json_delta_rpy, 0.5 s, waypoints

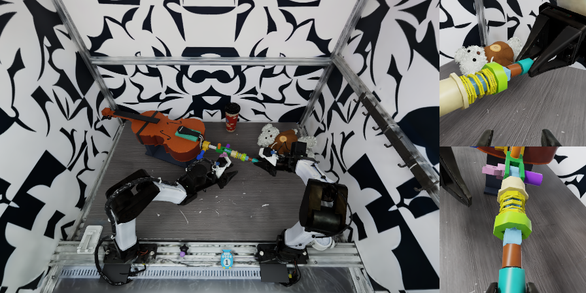R 349 -219 161, 37 84 -39, 93 -31 21, 18. L 310 -108 156, 50 -86 -12, -87 -50 -1, 35. Camera -137 -39 897, 61 -1 -79, 0 -100 1

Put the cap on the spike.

{"right": {"position": {"x": -2.2, "y": 4.4, "z": 3.3}, "rotation": {"roll": -0.8, "pitch": -0.3, "yaw": 0.0}, "grip": 0.00}, "left": {"position": {"x": -0.1, "y": -0.1, "z": -0.3}, "rotation": {"roll": 0.0, "pitch": -0.2, "yaw": 0.4}, "grip": 0.40}}
